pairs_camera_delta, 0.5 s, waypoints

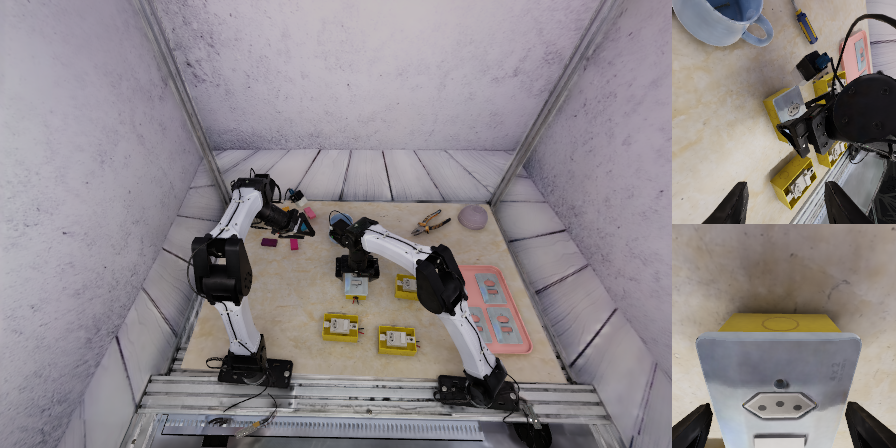R 69 181 951, 1 66 75, 100 1 -3, 87. L -93 31 873, 71 46 54, 66 -18 -73, 49. Camera 890, 0 -65 -76

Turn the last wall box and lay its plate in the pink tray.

R: position x=+0 y=+0 z=+0 rotation rx=-0.1 ry=+0.1 rz=+0.0 grip=-24 | L: position x=+0 y=+0 z=+0 rotation rx=+0.1 ry=+0.0 rz=+0.0 grip=+1
